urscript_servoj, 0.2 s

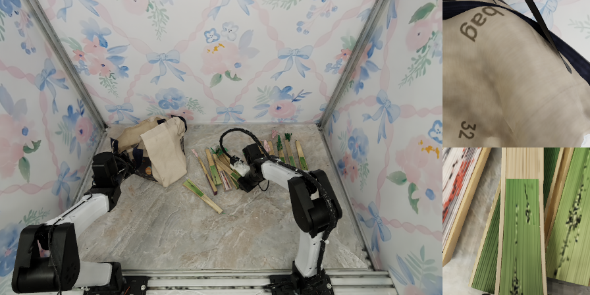R joints 20 109 70 -33 -7 -21, 375 -144 25, 24 23 -94, 68 -73 -1, 34. L joints 3 80 39 22 -4 -117, 426 330 178, 94 10 -33, 25 47 85, 7. Camera -120 -40 889, 63 0 -78, -1 -100 0
servoj([0.3530, 1.9023, 1.2228, -0.5776, -0.1281, -0.3698]) # right
rq_move(160) # right
servoj([0.0453, 1.3946, 0.6838, 0.3838, -0.0738, -2.0466]) # left
rq_move(236) # left

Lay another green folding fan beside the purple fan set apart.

servoj([0.3377, 1.8575, 1.3495, -0.7369, -0.1120, -0.3248]) # right
rq_move(255) # right
rq_move(255) # left
